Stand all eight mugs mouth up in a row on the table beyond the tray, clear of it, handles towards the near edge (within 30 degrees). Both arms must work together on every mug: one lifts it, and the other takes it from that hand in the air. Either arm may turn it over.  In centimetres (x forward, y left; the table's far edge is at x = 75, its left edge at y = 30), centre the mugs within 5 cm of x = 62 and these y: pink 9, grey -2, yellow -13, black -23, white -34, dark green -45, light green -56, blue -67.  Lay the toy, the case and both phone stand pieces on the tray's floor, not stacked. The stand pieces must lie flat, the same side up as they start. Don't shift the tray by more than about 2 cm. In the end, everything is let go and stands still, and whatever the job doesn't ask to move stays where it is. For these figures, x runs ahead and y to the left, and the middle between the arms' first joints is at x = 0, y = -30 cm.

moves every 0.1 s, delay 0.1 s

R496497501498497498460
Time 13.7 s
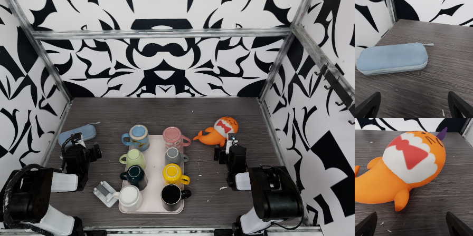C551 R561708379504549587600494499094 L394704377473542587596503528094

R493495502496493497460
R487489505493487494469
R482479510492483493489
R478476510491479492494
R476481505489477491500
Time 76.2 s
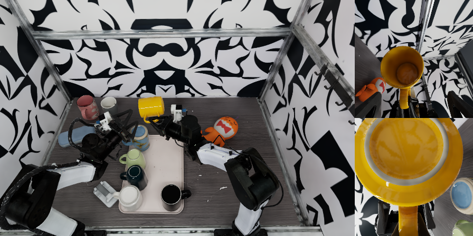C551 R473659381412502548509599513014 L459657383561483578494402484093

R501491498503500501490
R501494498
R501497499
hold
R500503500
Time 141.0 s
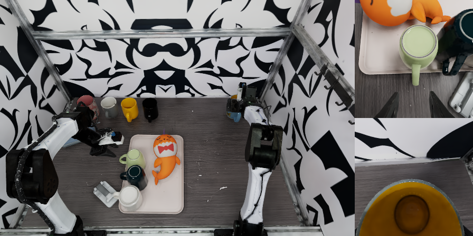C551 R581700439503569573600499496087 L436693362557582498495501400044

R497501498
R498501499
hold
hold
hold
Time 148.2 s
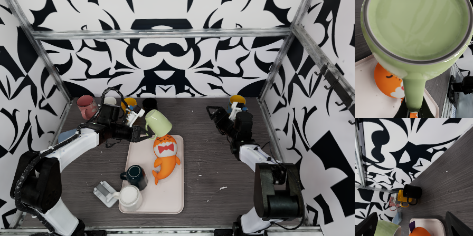C551 R537670399448521583544590504093 L477678374586547519549430448013

R472474478507495520500 L533437514502486472490
R472474478507495519500 L531436517503485472490
R473474479507495519500 L529437518504485472490
R475473479507496519500 L528438518504484472490
R476474479507496519500 L527441518504484472490
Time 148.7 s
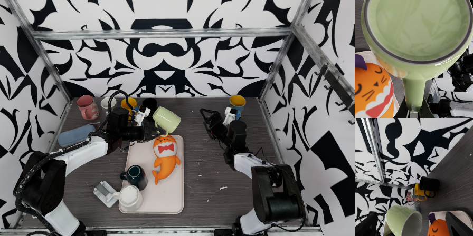C551 R527667392441507580523597509093 L489673376590533529541413471013

R478476481506497519500 L525447517504485472490
R484478486506498515500 L517451516507488477490
R487481488505498513500 L512451515508489478490
R489487490503499511500 L509448514510489479490
R488493490502499510500 L510447513512490479490
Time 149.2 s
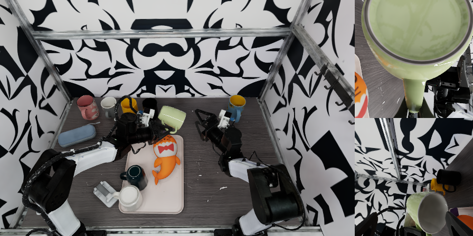C551 R520661387438492578506599515093 L496672378589524539530405489013

R488497491500499509500 L510449510513492480490
R492498493500499507500 L507451508514494482490
R493498493500499507500 L505450508514494483490
R493498493500499507500 L504449507515494483490
R491500493500499507500 L505448507515494483490
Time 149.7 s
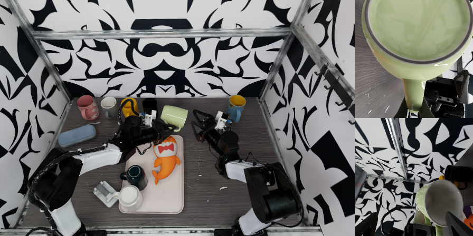C551 R517659385438486577498599516093 L500672380588519544522403496013

R492500493500499506500 L505449506515494483490
R495499495500499504500 L502450505516495485490
R497499496 L499450505517496487490
R498500496 L498449504517497488490
R498501496 L498450504518498488490
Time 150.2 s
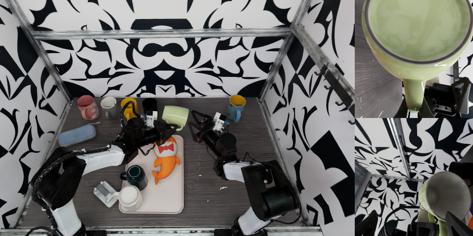C551 R515659384437484576494598516093 L502672380586516548519402499013

R498501496 L498450503518498488490
R498502496 L498451503517499488490
R498501497 L498455502516499489490
R499500498 L498459501514500491490
L498465500512500492490
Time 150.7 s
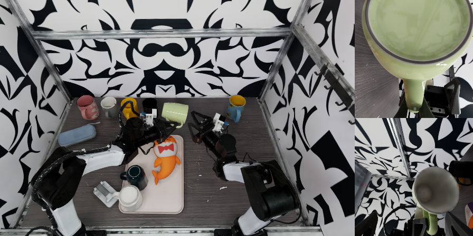C551 R515660384437483576493599516093 L502667381586509549515401493013

L498470499510500494490
L499474498509500495490
L499479499507500496490
L499486499505500497490
L500495500
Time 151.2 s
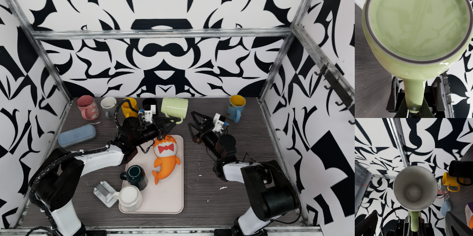C551 R515660384437483576493599516093 L502659381587499550508402484013

hold
L501504500
L500504501
L500504501
L500504501
L501504500
L501504500
L501504500
L500504501
L500504501
R491500501 L500504501
R482500503 L501504500
R474499510 L501504500
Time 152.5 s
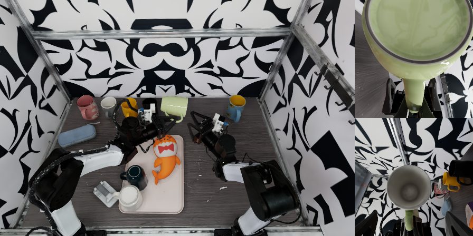C551 R512660383437483575492599515093 L502658381587498550508402483013

R474498519 L501504500
R483498522501503499500 L500503501
R490500524500504499500 L500503501
R494502525499503498500 L500502501
R494502526499503498500
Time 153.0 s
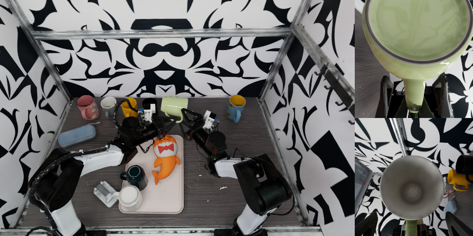C551 R505657387437481575491598517093 L502659381587499550508402484013

R494503523498502497500
R496505520498502497500
R497505518498501497500
R498506518498501497500
R499507518498501497500
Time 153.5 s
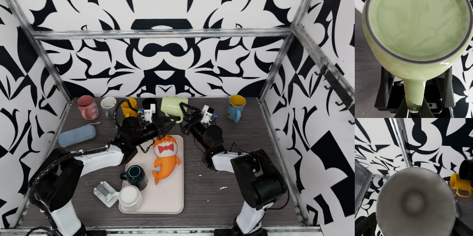C551 R503656392437480576491598518093 L502659381587499550509402484013

R499506517498501497500
R499506516498500497500
R500506514498500497500
R500507512498500498500
R501508510498500498500
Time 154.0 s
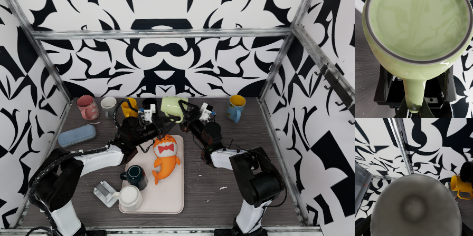C551 R503655395438481576491598517093 L502659381587499550509402484013

R501508509498500498500
R501506509
R501506509
R501506507
R499505504
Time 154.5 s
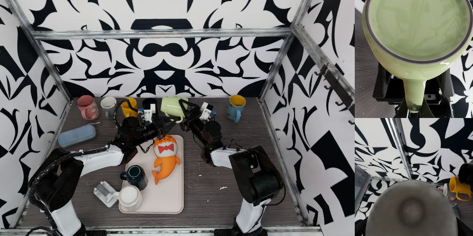C551 R503656397438482576492598516093 L502659381587499550509402484013

R499502501
hold
hold
hold
hold
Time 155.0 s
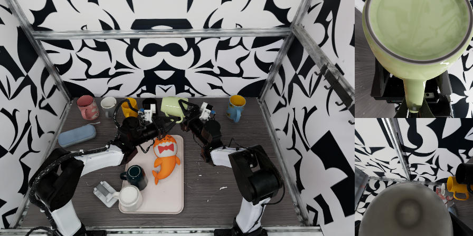C551 R503657397437484576493599515093 L502659381587500550509402484013

R500498501501501500471
R500497502501501500471
R500499501500501500483
R500499501500500500483
R500499501500500500483
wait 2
L500499500500500500532
L500499500500500500532
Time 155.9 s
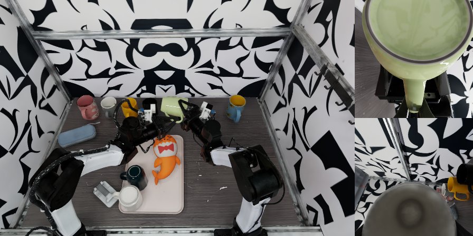C551 R503657397437484576493599515083 L502659381587499550509402483019

L500500500499500500525
R500491498503500501490 L500507499497500501500
R500491498503500501490 L500507499497500501500
R500491498503500501490 L500507499497500501500
R510491504503500501490 L488507493497500501500
R520491510503500501490 L478508487497500501500
R528494518502501495490 L467510480500502506500
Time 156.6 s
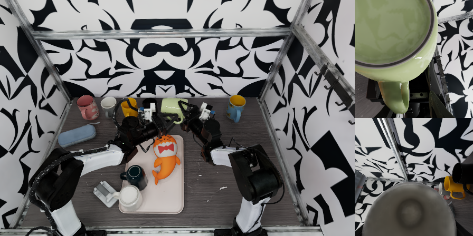C551 R504659399437487576494599513083 L501658380587498550508402482044

R528495523502502489490 L460511478503504510500
R521498522501501483490 L465514479506508515500
R515502520500499479490 L472523480506511520500
R513507519499499476490 L479534479505513523500
R515509519499499475490 L480541478504514525500
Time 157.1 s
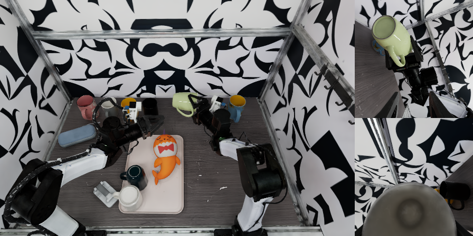C551 R516661409439500580514598511083 L487654376589501545518408466044

R516510519499500474490 L480542477504514525500
R517511520498500474490 L478541476505515525500
R517514520497500473490 L478538475506515524500
R517517520496499473490 L477535475506515523500
R518518519496499473490 L477531475507516522500
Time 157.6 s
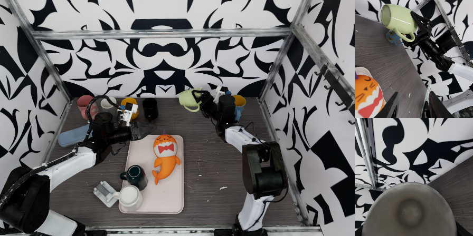C551 R524663418444520580545589509083 L478662371592520534536422449044

R519518519496500473490 L476529474508516521500
R521517519496500473490 L475530473508517520500
R521516519496500474490 L474531470507517520500
R522515519496500474490 L474531469506518519500
R523515519496500473490 L474529467506518519500
